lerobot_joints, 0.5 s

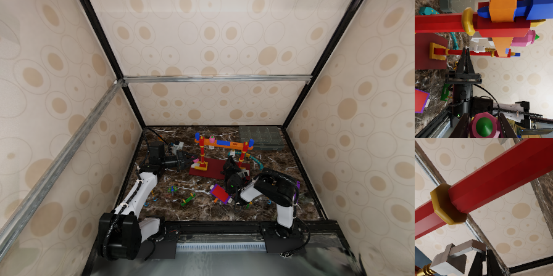R joints 57 113 34 85 61 115, 337 -72 167, 99 -10 6, 10 51 -85, 3. L joints -4 67 45 -8 67 -59, 273 124 266, 24 -95 -20, 1 -20 98, 27. Camera -126 71 897, 65 -2 -76, -2 -100 0
{"right_j1.pos": 57.1, "right_j2.pos": 112.6, "right_j3.pos": 34.3, "right_j4.pos": 85.3, "right_j5.pos": 61.2, "right_j6.pos": 114.6, "right_grip.pos": 3, "left_j1.pos": -3.9, "left_j2.pos": 66.6, "left_j3.pos": 44.9, "left_j4.pos": -8.5, "left_j5.pos": 67.3, "left_j6.pos": -58.7, "left_grip.pos": 30}

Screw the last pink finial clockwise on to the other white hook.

{"right_j1.pos": 57.2, "right_j2.pos": 111.6, "right_j3.pos": 34.2, "right_j4.pos": 83.1, "right_j5.pos": 61.8, "right_j6.pos": 114.8, "right_grip.pos": 0, "left_j1.pos": -3.9, "left_j2.pos": 66.6, "left_j3.pos": 44.9, "left_j4.pos": -8.4, "left_j5.pos": 67.3, "left_j6.pos": -58.7, "left_grip.pos": 14}
